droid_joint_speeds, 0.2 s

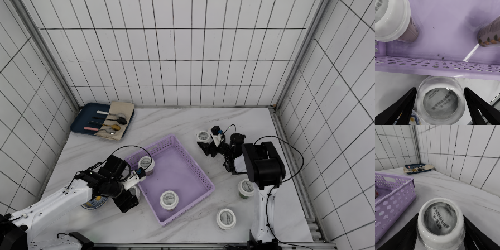R joints 5 127 53 60 -43 -9, 480 -140 64, 63 76 -17, 77 -64 -1, 70. L joints -27 71 40 -42 7 24, 209 171 60, 19 -25 -95, -79 -61 0, 91. Camera -116 -62 889, 64 0 -77, 0 -100 0

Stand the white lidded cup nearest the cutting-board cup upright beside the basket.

[0.00, 0.00, 0.00, 0.00, 0.00, 0.00, 0.30, 0.00, -0.01, 0.00, -0.01, 0.00, 0.00, 0.00]
